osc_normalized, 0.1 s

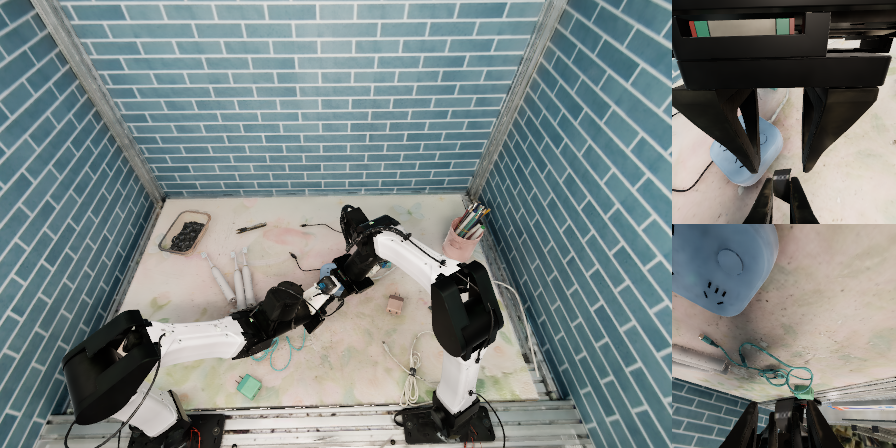R 286 -62 115, -14 46 -88, -81 -56 -17, 35. L 267 -39 117, 57 -67 -47, -81 -56 -19, 13. Camera -133 -47 881, 65 -2 -76, -3 -100 0

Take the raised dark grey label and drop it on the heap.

[0.079, -0.084, 0.013, -0.029, -0.036, 0.029, 0.23, 0.045, 0.140, 0.030, 0.005, 0.046, 0.058, 1.00]
